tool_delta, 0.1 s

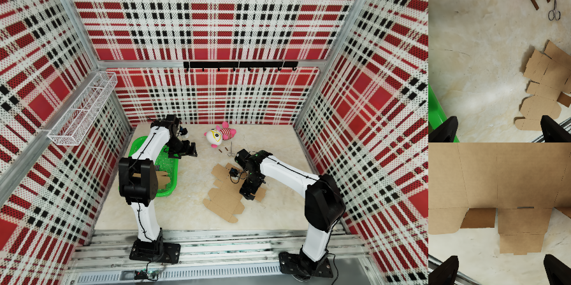R 194 775 380, 9 100 1, 54 -5 84, 86. L -120 705 528, 39 91 12, 92 -37 -14, 87. Camera 855, 1 75 66, 100 -2 0

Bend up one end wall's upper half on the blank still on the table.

R496526492489509560501 L500500500500500500501
